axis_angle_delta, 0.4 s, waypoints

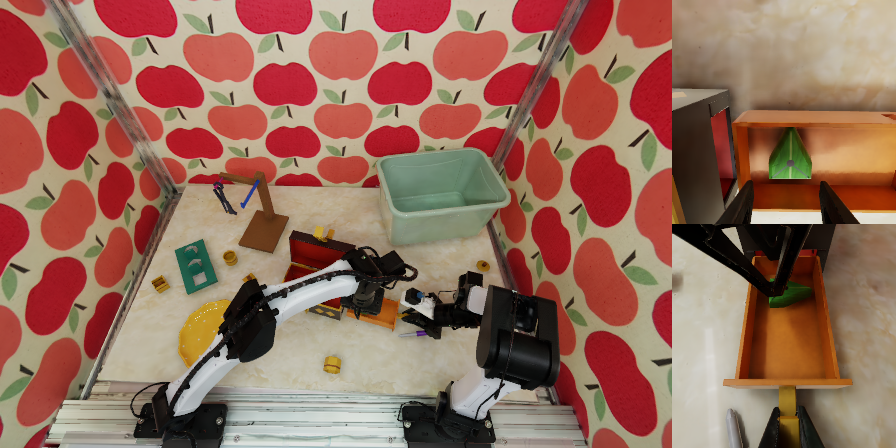R 248 -241 30, 20 75 -63, 96 -27 -2, 14. L 271 -118 50, 13 -2 -99, -25 -97 -1, 45. Camera -87 -64 885, 61 2 -79, 1 -100 -1

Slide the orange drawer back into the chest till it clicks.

right gripper: 0.0
left position: 0.2 3.2 10.2; rotation: -0.44 -0.90 -0.01 15.2; gripper: 4.5
